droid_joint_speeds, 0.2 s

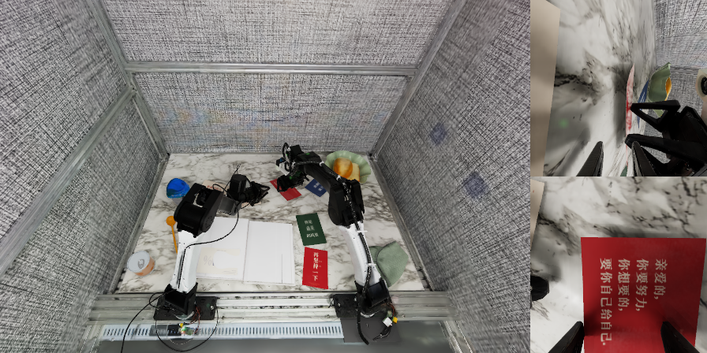R joints 21 145 128 -59 -15 -9, 495 -64 28, 14 34 -93, 55 -81 -21, 64. L joints -21 129 66 36 31 -74, 475 23 31, 51 -77 -39, 21 -33 92, 25. Camera -141 52 868, 64 -2 -77, -2 -100 2

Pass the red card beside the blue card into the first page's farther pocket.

[-0.06, 0.11, 0.23, -0.19, -0.17, -0.05, 0.36, -0.02, 0.07, 0.06, 0.03, -0.03, -0.02, 0.73]
